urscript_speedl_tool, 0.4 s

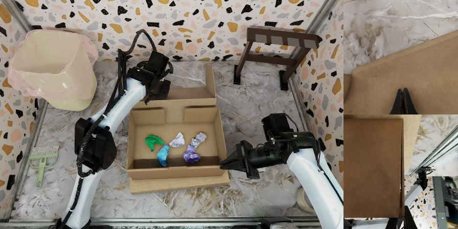R 160 677 196, -79 62 -3, 4 0 -100, 8. L -51 754 537, 14 87 47, 95 0 -30, 0. Camera 850, 0 87 48, 100 0 0

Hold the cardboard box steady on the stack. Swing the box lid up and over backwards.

speedl(in_tool([-0.006, 0.000, -0.002, 0.01, -0.03, -0.02]), a=5) # right
rq_move(255) # right
speedl(in_tool([-0.010, 0.119, -0.103, -0.06, -0.09, 0.10]), a=5) # left
rq_move(255) # left
